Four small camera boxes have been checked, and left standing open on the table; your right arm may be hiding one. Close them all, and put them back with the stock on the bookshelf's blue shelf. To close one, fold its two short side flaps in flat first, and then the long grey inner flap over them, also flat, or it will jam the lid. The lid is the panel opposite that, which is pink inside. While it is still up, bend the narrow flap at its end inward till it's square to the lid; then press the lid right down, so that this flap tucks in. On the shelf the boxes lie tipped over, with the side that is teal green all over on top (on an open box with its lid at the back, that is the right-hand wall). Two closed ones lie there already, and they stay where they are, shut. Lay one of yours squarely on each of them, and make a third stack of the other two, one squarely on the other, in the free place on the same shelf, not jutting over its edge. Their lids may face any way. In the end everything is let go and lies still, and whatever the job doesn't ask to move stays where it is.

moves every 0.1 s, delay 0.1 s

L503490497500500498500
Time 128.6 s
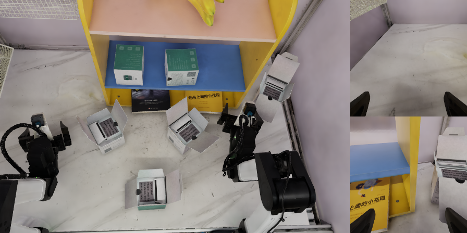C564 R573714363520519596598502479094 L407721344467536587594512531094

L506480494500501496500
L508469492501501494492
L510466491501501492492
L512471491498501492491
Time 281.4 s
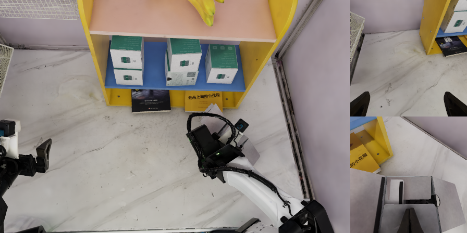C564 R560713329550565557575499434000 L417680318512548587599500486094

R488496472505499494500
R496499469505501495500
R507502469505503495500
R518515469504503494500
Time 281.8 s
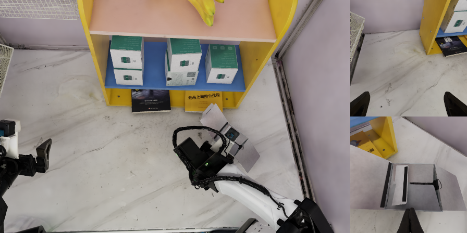C564 R554712323550560562577501437000 L417680318512548587599500486094

R524526470504503494500
R527531473504503494500
R524532477506501496500
R521530480507501497500
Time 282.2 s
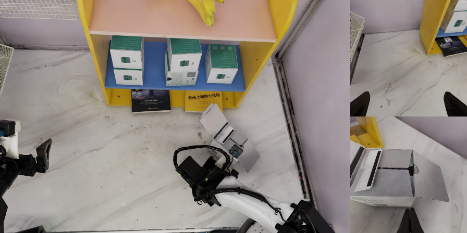C564 R561721314556556562576496435000 L417680318512548587599500486094

R520530481508500498500
R516518493507500499500
R514509504505500500500
R515500514504500500500
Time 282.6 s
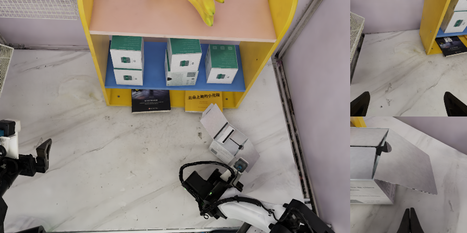C564 R567729310556552564576499435000 L417680318512548587599500486094

R518498517
R518496512500497498500
R515495506498496497500
R513489499498495498500
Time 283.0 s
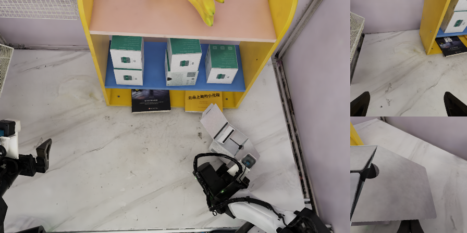C564 R573726314558550564573502432000 L417680318512548587599500486094

R514485492497495498500
R515477489496496498500
R515472487493496497500
R508467493491496496500
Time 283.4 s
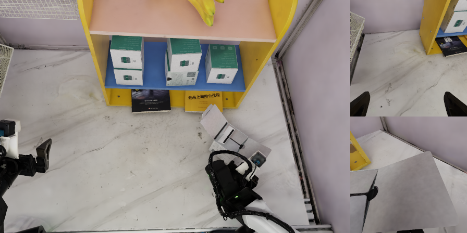C564 R578717313557547567574506433000 L417680318512548587599500486094

R500460501492496497500
R489465510491496498500
R484471515491497498500
R477485521491497499500
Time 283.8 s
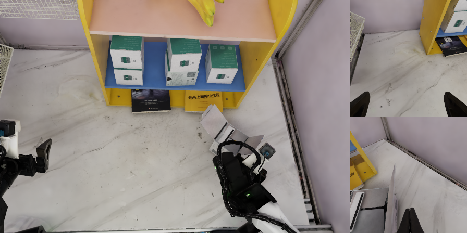C564 R577702317557547567575505434000 L417680318512548587599500486094

R472495524491498501500
R477502518493498502500
R477508519496499504514
R476515521496499505509
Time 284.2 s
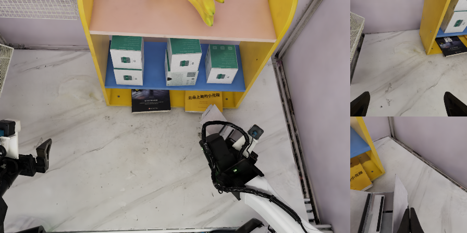C564 R569699325557552563575497434003 L417680318512548587599500486094

R478517517496499505506
R479524516497499506512
R480529514498499508514
R484536511498499508523
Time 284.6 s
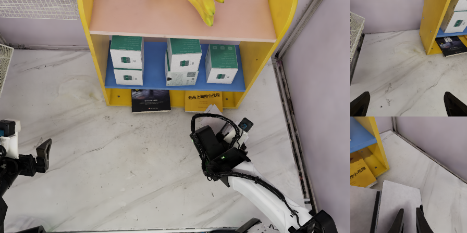C564 R564706330557556560575495434022 L417680318512548587599500486094

R488538507498498508516
R485521497499498507517
R483507488498499506509
R478494483497499505513
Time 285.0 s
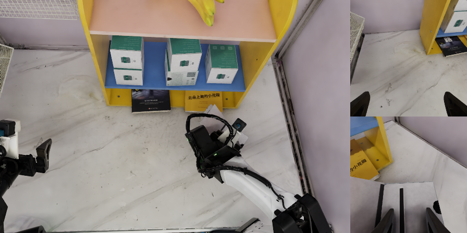C564 R560712331554559560576498435046 L417680318512548587599500486094

R478487480496500504509
R480484477496501503514
R483486474495501502510
R492494478495502500505
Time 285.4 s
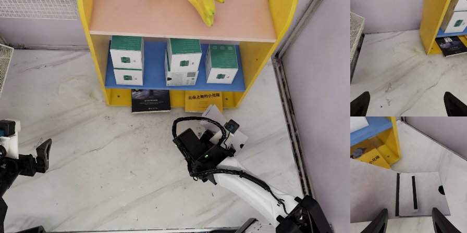C564 R551705328549561562577503436063 L417680318512548587599500486094

R501500484495502499500
R506505489495502498500
R504505492496501498500
R502505494496500499500
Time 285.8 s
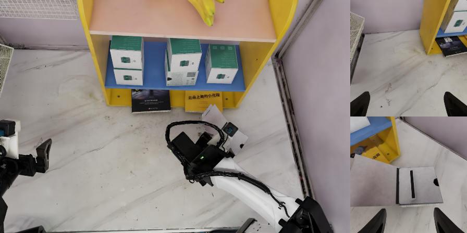C564 R550704325550562560576502435063 L417680318512548587599500486094

R501505495497500499500
R500504496
R500504497
R499503498
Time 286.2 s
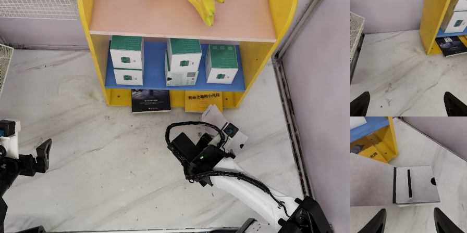C564 R551705324551563559576500434063 L417680318512548587599500486094

R499502499
R500502499
hold
hold
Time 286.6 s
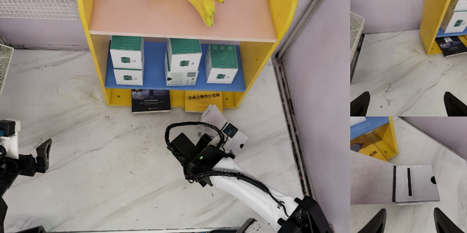C564 R551705324551563558576499435063 L417680318512548587599500486094

hold
R488503508498499501518
R476504517497498502518
R465504525496497503509
R470500521498497504500
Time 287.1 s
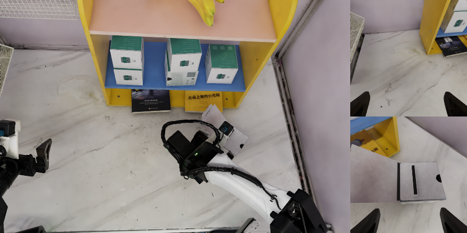C564 R547707326551565557576497435081 L417680318512548587599500486094

R471500522498497505513
R470501524496496506513
R472501523496497505507
R487498522491497509500
